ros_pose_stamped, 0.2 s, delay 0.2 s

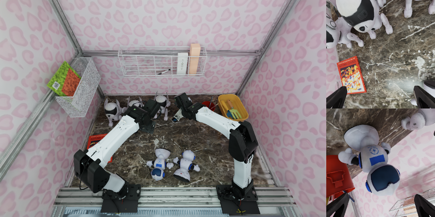R 464 -63 177, 77 -12 -63, 50 73 46, 96. L 291 213 220, 43 27 -86, -13 -92 -36, 97. Camera -116 70 884, 62 2 -79, 1 -100 -1
right_pose: {position: {x: 0.4640, y: -0.0628, z: 0.1768}, orientation: {x: 0.350, y: 0.833, z: 0.101, w: 0.417}}
right_gripper: {position: 0.0958}
left_pose: {position: {x: 0.2905, y: 0.2131, z: 0.2198}, orientation: {x: -0.959, y: 0.105, z: -0.206, w: 0.164}}
left_gripper: {position: 0.0966}

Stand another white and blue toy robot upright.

right_pose: {position: {x: 0.4269, y: -0.0985, z: 0.2303}, orientation: {x: 0.372, y: 0.832, z: 0.181, w: 0.369}}
right_gripper: {position: 0.0967}
left_pose: {position: {x: 0.2860, y: 0.2019, z: 0.2155}, orientation: {x: -0.964, y: 0.104, z: -0.192, w: 0.151}}
left_gripper: {position: 0.0968}
